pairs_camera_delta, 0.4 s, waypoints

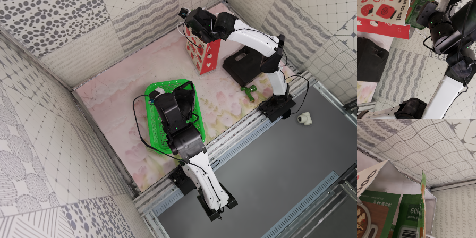R 99 -457 899, -10 -70 71, 48 -66 -59, 3. L 37 -105 677, 29 -73 62, -1 -65 -76, 32. Camera 1033, 1 -30 -95

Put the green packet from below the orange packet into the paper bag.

R: position x=+4 y=-4 z=+32 rotation rx=-5.1 ry=-2.9 rz=+3.0 grip=-3 | L: position x=+0 y=+0 z=+0 rotation rx=+0.0 ry=+0.1 rz=+0.0 grip=+1
